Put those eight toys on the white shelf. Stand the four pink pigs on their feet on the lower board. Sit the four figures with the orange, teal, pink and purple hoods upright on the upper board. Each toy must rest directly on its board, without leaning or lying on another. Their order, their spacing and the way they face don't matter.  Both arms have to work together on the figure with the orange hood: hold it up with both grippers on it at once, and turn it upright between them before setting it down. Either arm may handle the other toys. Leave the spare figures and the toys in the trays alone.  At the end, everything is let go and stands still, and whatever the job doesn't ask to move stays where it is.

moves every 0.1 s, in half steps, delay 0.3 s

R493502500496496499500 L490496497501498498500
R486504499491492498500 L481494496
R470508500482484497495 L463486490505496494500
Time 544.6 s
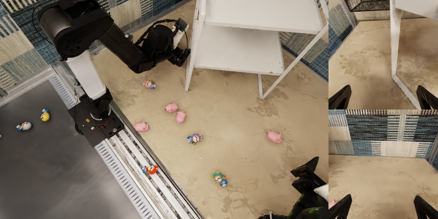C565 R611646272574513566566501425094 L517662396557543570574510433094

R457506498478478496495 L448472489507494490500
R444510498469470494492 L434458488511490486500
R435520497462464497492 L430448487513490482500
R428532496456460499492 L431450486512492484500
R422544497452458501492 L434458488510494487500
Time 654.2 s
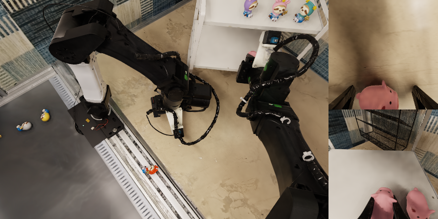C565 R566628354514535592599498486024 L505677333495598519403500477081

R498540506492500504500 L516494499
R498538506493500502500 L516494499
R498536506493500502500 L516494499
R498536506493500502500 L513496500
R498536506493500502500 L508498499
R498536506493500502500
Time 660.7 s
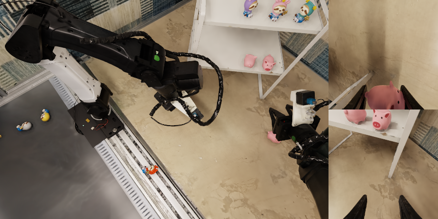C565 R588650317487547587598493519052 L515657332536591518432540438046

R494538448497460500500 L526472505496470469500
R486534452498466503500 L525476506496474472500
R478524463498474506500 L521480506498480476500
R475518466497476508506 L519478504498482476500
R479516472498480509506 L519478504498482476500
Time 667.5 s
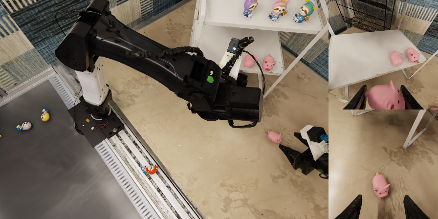C565 R597664299458553574583491555063 L547623338547539579588486455046

L502514531510496513500
L498514529509498514500
L496512522509498514500
L495512516509500514500
L493512512508500513500
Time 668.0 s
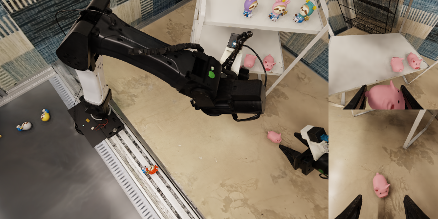C565 R598664299458553574583491555063 L548623341546538580589483457046

L492512514508498513500
L492510514508498513500
L492508514508498513500
L492508514508498513500
L492508514508498513500
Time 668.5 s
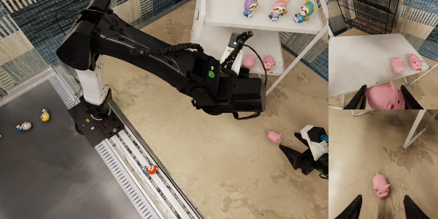C565 R598664299458553574583490555063 L549623342546538580589484457046

L492508514508498513500
L492508514508498513500
L493508512508498513500
L493508510507500510500
L496506505504500508500
L498506503504500505500
L498504503
L499504502
L499504502
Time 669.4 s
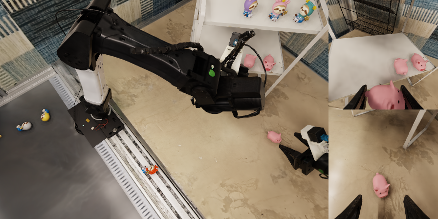C565 R598664299458553574583490555063 L548624343544538581589488457046

L498504503
L498504503
L498504503
L499504502
L498504503
L499504502
L499504502
L499504502
R489512514498496503500 L503516522502494507500
R480524527496492505500 L507526540502488507500
R481522526496492505500 L508524536502490507500
R475526526496490505500 L510524533502490507500
R475524526496492505500 L512518527501492506500
R478522523496492505500 L514518525502492504500
R477524520495494506500 L514514525500492503500
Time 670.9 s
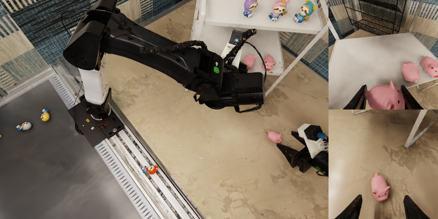C565 R597667302455553572582493557063 L548627349538539584592494462046

R481522518496494505500 L514508518500494503500
R484518515496496505500 L515504514
R486516512496496505500 L512502511
R486514512496496505500 L510504510500498500500
R487514510496496505500 L511508508499496502500
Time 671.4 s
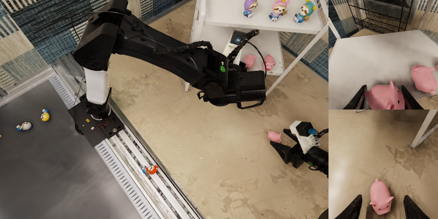C565 R594672305451553569580496560063 L549632354532539586594498466046

R486512509 L511510508
R485508506 L511510506
R486504505 L508508503500498500500
R488502503 L509508502
R488502503 L507506500
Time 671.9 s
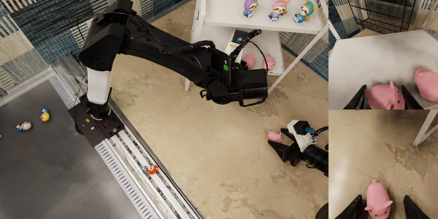C565 R594674306449553568579497561063 L549633356529539587595500468046

R488502503 L508506499
R488502503 L508506499
R488502503 L508506499
R488502503 L508506499
R492502501 L508506499
R496502499 L508506499
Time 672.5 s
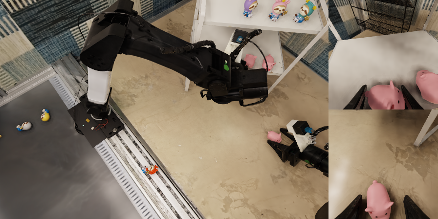C565 R594674306449553568579497561063 L549633357529538588595500469046

L508506499
L507506498
L504506498
L502506497
L502506497
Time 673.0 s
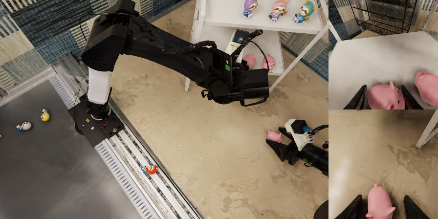C565 R593674307448553567578497562063 L550633357528538588595501469046

L502506497
L502506497
L502506497
L502506497
L502506497
L502506497
L502506497
L502506497
L502506497
L502504497
L502504497
L502504497
L501504498
L501504498
R498500499500500500495 L501504498497502500515
R500500500500500500495 L501504498497502500515
R500500500500500500492 L500502500499500502510
R502498501500500500492 L498492503
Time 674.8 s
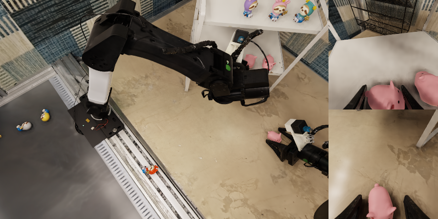C565 R593675307448553567578498562062 L550634357529539588595500469050

R502498501500500500492 L496490505
R502498501500500500492 L496490505
R502498501501500498492 L495490504
R502498501501500498492 L495490504
R502498501501500498492 L495490504
